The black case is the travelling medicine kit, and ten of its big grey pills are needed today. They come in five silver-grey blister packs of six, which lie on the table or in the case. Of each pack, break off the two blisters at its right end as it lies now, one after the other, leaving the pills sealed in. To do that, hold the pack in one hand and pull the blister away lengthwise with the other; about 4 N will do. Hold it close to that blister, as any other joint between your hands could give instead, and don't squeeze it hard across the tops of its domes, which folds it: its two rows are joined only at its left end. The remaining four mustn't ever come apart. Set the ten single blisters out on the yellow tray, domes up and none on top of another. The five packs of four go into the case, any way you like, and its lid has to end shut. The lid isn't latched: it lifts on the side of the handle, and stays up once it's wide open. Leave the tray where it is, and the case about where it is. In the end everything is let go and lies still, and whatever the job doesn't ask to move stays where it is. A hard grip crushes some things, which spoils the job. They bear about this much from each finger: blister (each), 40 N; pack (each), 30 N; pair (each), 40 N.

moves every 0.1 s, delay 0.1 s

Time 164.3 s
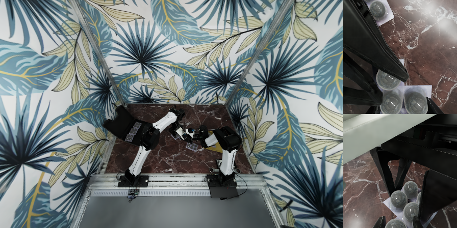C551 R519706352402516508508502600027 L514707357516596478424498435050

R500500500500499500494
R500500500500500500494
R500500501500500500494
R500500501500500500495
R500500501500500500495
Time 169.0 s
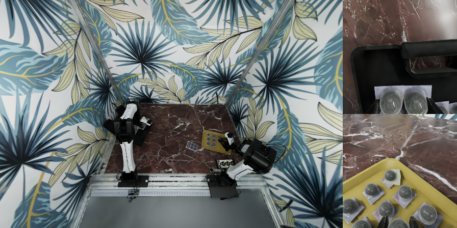C551 R603714351446543573582506557023 L439710381521597488465496406050

R507508502503501496500 L500521512502503501500
R504509501502500497500 L501520512503503500500
R502510499 L501520510503503500500
R502510499 L502521508
R501510498 L502523506
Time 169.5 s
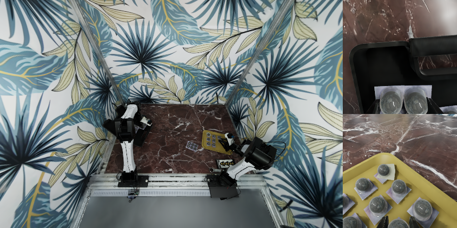C551 R605717353447543573582504557023 L439713383521597490464498407050

R501510498 L502523506
R501507498 L502521505
R501504499 L502519504
R501502498 L502516503
R501502498 L502515503
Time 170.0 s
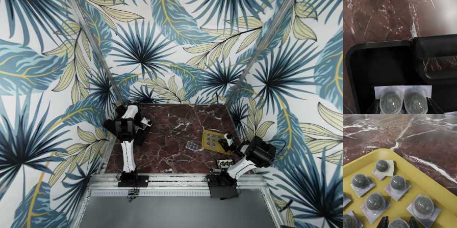C551 R605719353447543573582503557023 L439715384521597491464499407050

R500502497 L503515502
R500502497 L503515502
R500501498 L502513501
L502508502
L501502502
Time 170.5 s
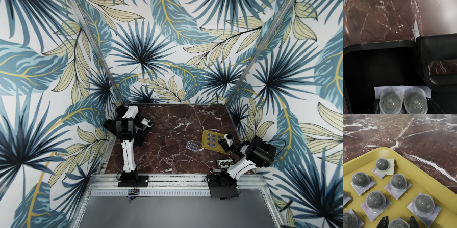C551 R605719352448543574582502557023 L439719384521597489463498407050

L501499501
hold
hold
hold
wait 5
R500500500500500500514 L500498500500500500514
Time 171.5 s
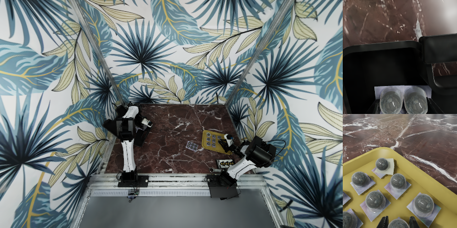C551 R605719352448543574582502557023 L439719385521597490463498407050

R500500500500500500511 L500498500500500500512
R500500500500500500507 L500498500500500500507
hold
hold
hold
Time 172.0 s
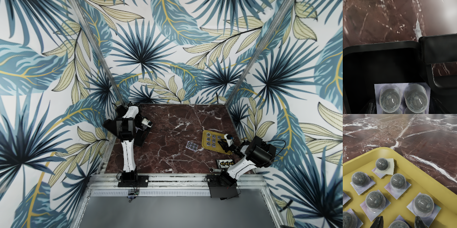C551 R605719352448543574582502557034 L439719385521597490463498407061

R500489500 L500488500
R500477500 L500477500
R500467500 L503466499
R501461502 L507460498
R501473501 L519462490
R499486500 L529462485
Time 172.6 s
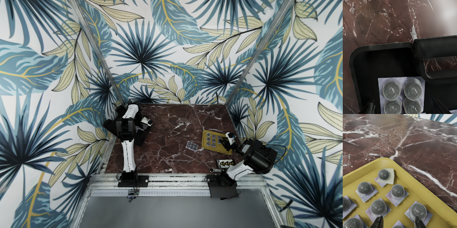C551 R605709353449542575582499557034 L441712384521597488461496408061

R498495498498500502500 L531466484
R499496500 L534477481
R500495501 L535487480499497499500
R501495501 L537494480499496499500
R501495502 L528494490502496499500
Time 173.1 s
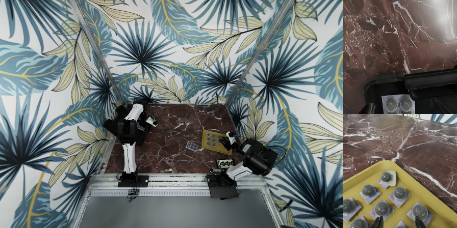C551 R605709352448543574582502557034 L456705374519597485458494409061

R502495502 L529493492503496498500
R502497502 L532492493505495498500
R501498501 L538493490504496497500
L533493493504496497500
L534493493504496497500
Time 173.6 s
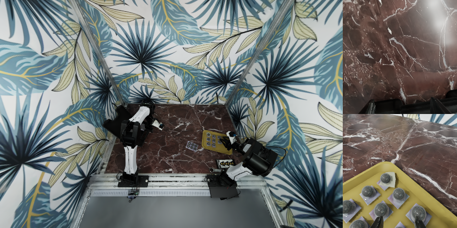C551 R605708352448543574582502557034 L469705368518597485458493410061

L535493492504495496500
L540494488503495496500
L534492493504496496500
L536493492504496496500
L536493491503496496500
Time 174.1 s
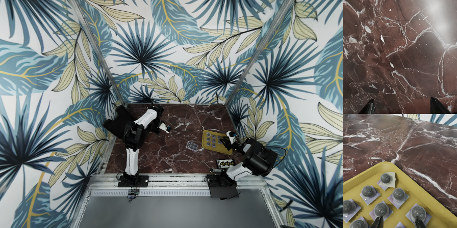C551 R605708352448543574582501557034 L481706363517597485458494409061

L540494488503495496500
L534493492503496495500
L535493491503496495500
L536492491503495495500
L541493488503495495500
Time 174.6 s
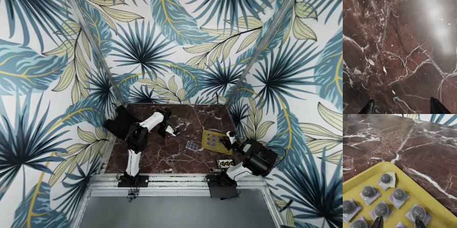C551 R605708352448543574582501557034 L493706357518597486459494409061

L535493491502496495500
L535493490502496495500
L537493491502496495500
L543494490502496495500
L537494493502496495500
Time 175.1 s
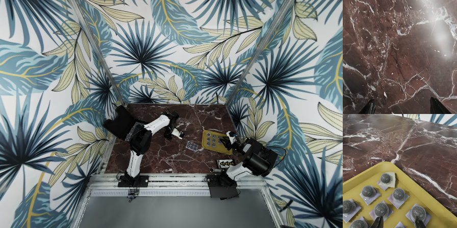C551 R605708352448543574582501557034 L506706350518597486458494409061

L539495494502496495500
L540499494501495496500
L546501492501496496500
L538503494501497496500
L538505494500496497500
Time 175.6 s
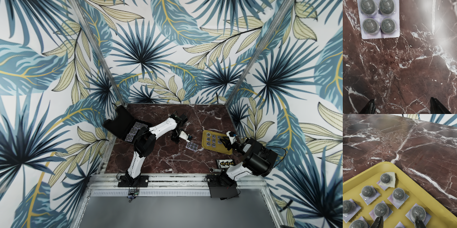C551 R605708352448543574582501557034 L520704343520597487457497410061

L539506496500496497500
L544507497501495496500
L535507495500496497500
L530510497500497498500
L527510504501496497500
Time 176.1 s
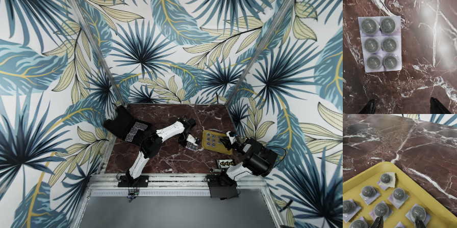C551 R605708352448543574582501557034 L532706339520597487458496410061

L525511507501496497500
L522512507501497498500
L522510506501498497500
L520508505501498497500
L517507505501498497500
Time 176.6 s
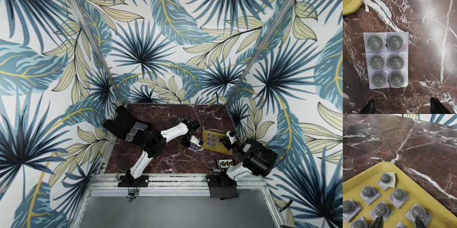C551 R605708352448543574582501557034 L538710339520597487459496409061

L516506506501498497500
L517507505501498497500
L517507505501498497500
L514507504501498497500
L512505505501498497500
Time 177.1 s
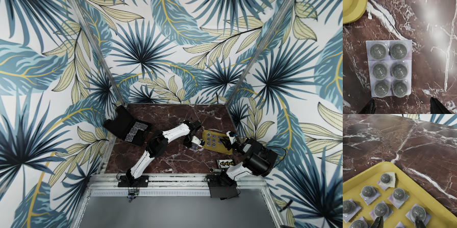C551 R605708352448543574582501557034 L540711339521597487459496409061

L510504506501498497500
L510503506501498497500
L510503506501498497500
L510503506501498497500
L508503505
L505502503
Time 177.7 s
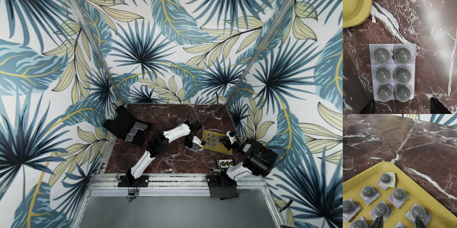C551 R605708352448543574582501557034 L542712340522597488460497408061

L503500502
L502499501
hold
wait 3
L502501500
L505502500
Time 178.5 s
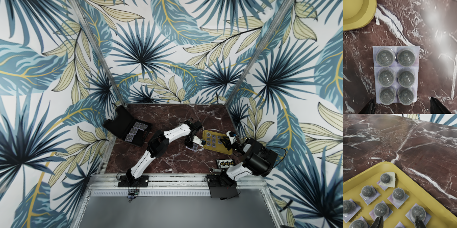C551 R605708352448543574582501557034 L543712340524596488461498408061

L507503500
L508504499500501501500
L506504498
L504505497
L501507496
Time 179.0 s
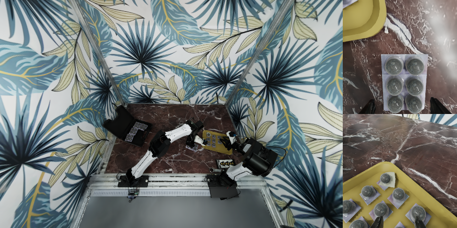C551 R605708352448543574582501557034 L547713341525596489460499408061

L500508497
L500509498
L500509498
L500508498
L499510498
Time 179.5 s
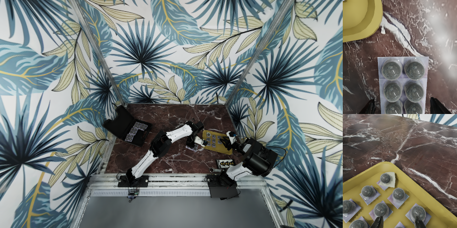C551 R605708352448543574582501557034 L547716341523596488460498408061

L498513497
L497514496
L497515496
L497515496
L496516496
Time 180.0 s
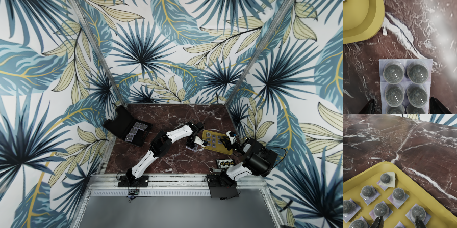C551 R605708352448543574582501557034 L547718342525596489460499408061

L496514496
L496511496
L496509496
L496508496
L495507496
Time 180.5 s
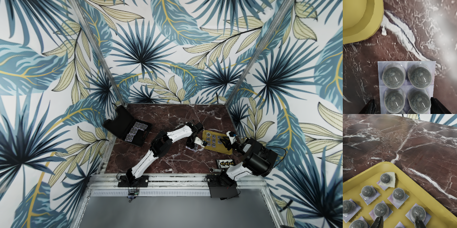C551 R605708352448543574582501557034 L548719342525596489460499408061

L495507495
L496506496
L498504498
hold
hold
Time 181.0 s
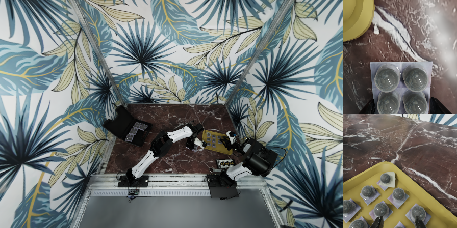C551 R605708352448543574582501557034 L547721340523597487460498408061

hold
hold
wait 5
L500499500500500500495
L500499500500500500495
L500499500500500500494
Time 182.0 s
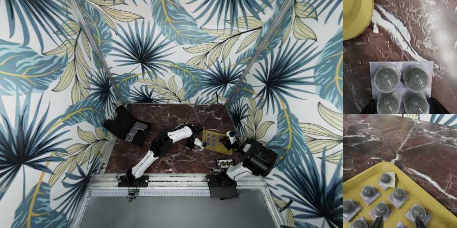C551 R605708352448543574582501557034 L546721340522597488460498408057

L500499500500500500494
L500499500500500499494
L500499500500501499494
L500499500500500500494
L499499500499500500494
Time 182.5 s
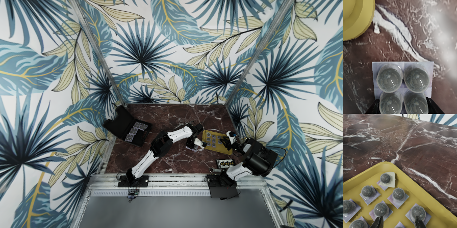C551 R605708352448543574582501557034 L547721341523597488460498408050

L499499500499500500495
L500499500500501500495
L500499500500501500507
hold
L499489501500499500500
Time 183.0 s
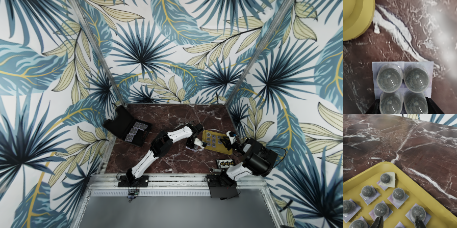C551 R605708352448543574582501557034 L547721341523597488460498408050

L498479501
L490472505500493500500
L485467510501488498500
R485500500501497502500 L480467513501484498500
R469499500502495503500 L478464516502482497500
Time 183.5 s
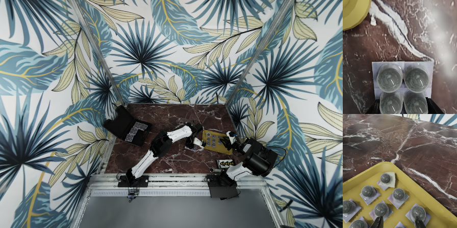C551 R605708352448543574582501557034 L542720340520597486467493406050

R456499499502493504500 L481463518504481496500
R464499500502494504500 L488469513505486496500
R468497502503495504500 L489472513505486496500
R466497503503495504500 L487474514505485496500
R454498501503493505500 L482473516504483496500
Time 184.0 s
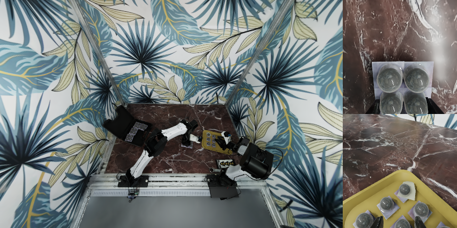C551 R591708352440539570577502564034 L535715344521597490484493402050

R467497502503495504500 L487473516505486496500
R471496504503496503500 L487473517506486496500
R469496505504496503500 L486476516506485496500
R458498503504494503500 L480478515505483497500
R470499503502498502500 L486478514505487496500
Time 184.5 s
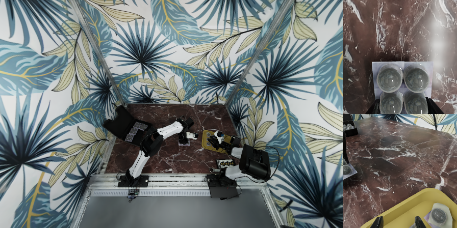C551 R574707351429533562567504574034 L527713347521597494501493400050

R473499506503499502500 L486478517506486496500
R470499507503499502500 L485479517506485496500
R460501504503496503500 L481480517506483496500
R472499504503499502500 L486480516506486496500
R474496507504500502500 L485479517506486496500
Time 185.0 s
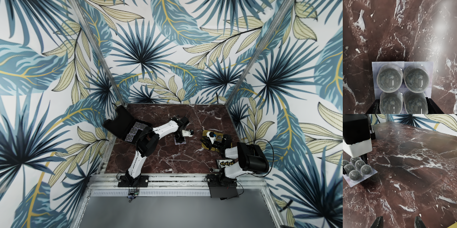C551 R559707351422529556559505580034 L519712351522598498519494402050

R470495507505500502500 L485480517506485496500
R460498505504497503500 L480481517506483497500
R473498505503500503500 L485481516506486497500
R474495508505501503500 L493480513507491497500
R469492509506500503500 L500481510507495497500
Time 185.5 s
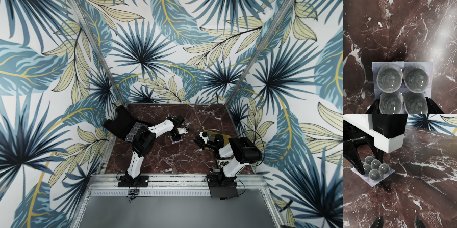C551 R546707350417526550553506585034 L513711355521598502533495406050

R461493508506497504500 L501482507506497497500
R471493508505499503500 L501482506506498497500
R478493510505502503500 L502482506506498497500
R481494508505502503500 L502483505505499497500
R480496507504501503500 L502489504503499498500
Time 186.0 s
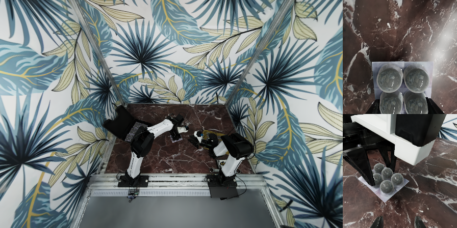C551 R533706351413521544546504589034 L514707356523597507535498406050

R483497506503501503500 L501497502
R486496506503502503500
R488496505503502502500 L500502501
R489497504503502502500
R490497504503502502500
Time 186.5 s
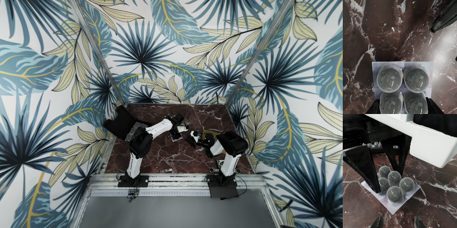C551 R528706351411519542544503590034 L514706356524597508535499407050

R491499504502502502500
R491499504502502502500
R493498504502502501500
R496498504502503501500
R498499503501503501500
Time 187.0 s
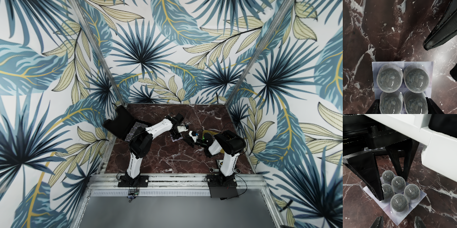C551 R526706352411518541542502591034 L514706356524597508535499407050

R499500503501503501500
R498499503501503501500
R499499503501503501500
R499500502
hold
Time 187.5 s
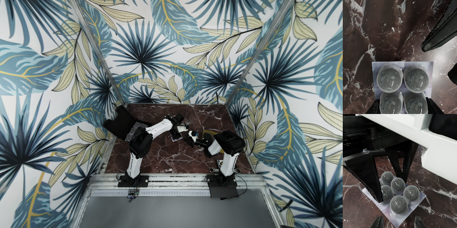C551 R525705352411517543544502590034 L514706356524597508535499407050

hold
L500502499
hold
hold
R500502499
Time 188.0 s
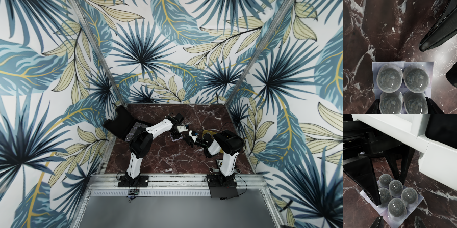C551 R525705353412516544545502589034 L514707356524597508535499407050

R500502499
R500502499
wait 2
R494501501
R490501502
R490500503
R491500507
R493501508
R492503508
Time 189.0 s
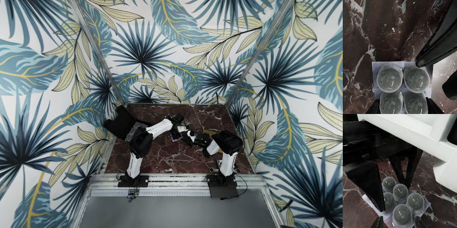C551 R522705353411516543544501590034 L514707356524597508535499407050

R492503507
R493504507
R493504508
R495504506
R497502505
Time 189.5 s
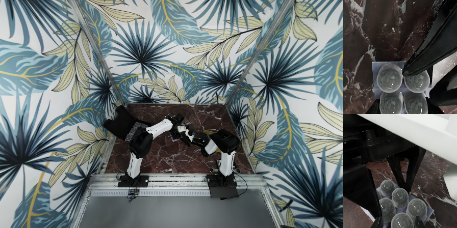C551 R519707354411516543544501590034 L514707356524597508535499407050

R499501504
R499500504
R499500503
R499500503
R499500503
hold
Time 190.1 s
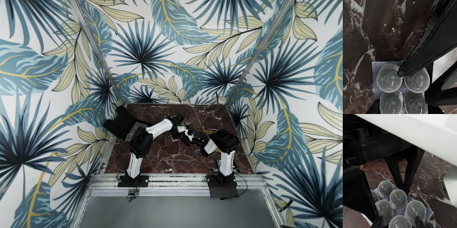C551 R518706355411516544544502590034 L514707356524597508535499407050

hold
hold
hold
R500501500500500500495
R500501500500500500495
R500500499500500500494
